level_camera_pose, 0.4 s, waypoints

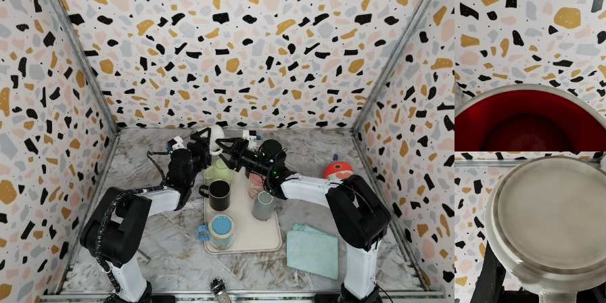R -18 632 548, -88 -2 48, -2 100 1, 48. L -58 649 595, 38 1 92, 0 -100 1, 85. Camera 882, 1 77 64, 100 -1 0
R496658387412498548498600501048 L485662399538501592500400501085

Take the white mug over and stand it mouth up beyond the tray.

R502660383413501549500600498049 L483661400540501591501400501043
